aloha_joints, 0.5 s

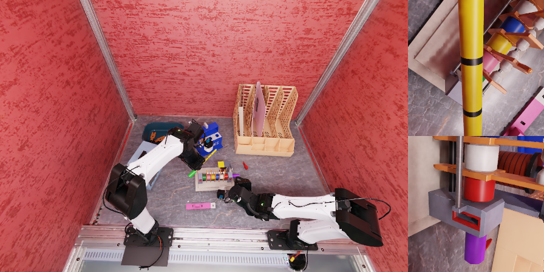R joints 67 78 31 -5 44 -47, 224 -85 92, 82 12 -56, 56 9 83, 38. L joints -29 93 79 -66 14 14, 262 106 159, 3 -30 -95, -71 -68 19, 7. Camera -135 86 872, 63 0 -77, 2 -100 2
[-0.513, 1.617, 1.384, -1.153, 0.246, 0.239, 0.08, 1.175, 1.363, 0.533, -0.094, 0.776, -0.822, 0.43]

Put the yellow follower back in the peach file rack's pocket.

[-0.616, 1.615, 1.471, -1.118, 0.331, -0.193, 0.00, 1.414, 1.152, 0.340, 0.123, 0.906, -1.031, 0.43]
